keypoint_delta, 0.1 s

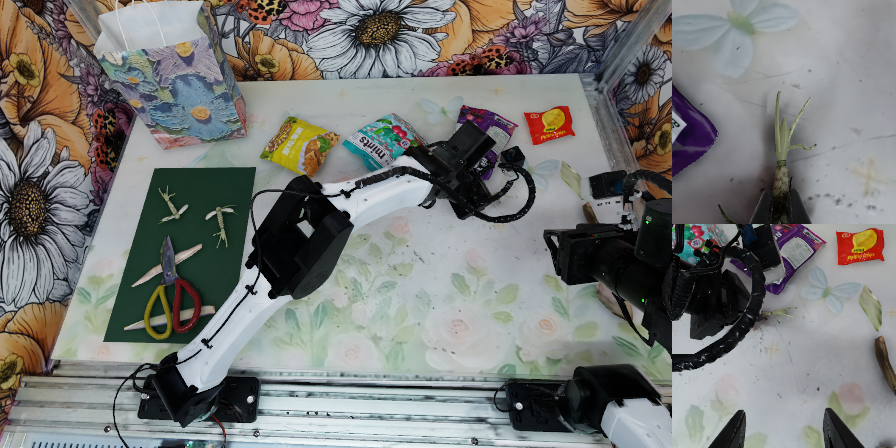R 315 542 246, -9 67 74, 99 0 12, 46. L 248 680 393, 62 77 18, 29 -1 -96, 10. Camera 702, -6 89 45, 100 6 0

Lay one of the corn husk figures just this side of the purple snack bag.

R500500500505501500496500499 L503511501502497507505496498
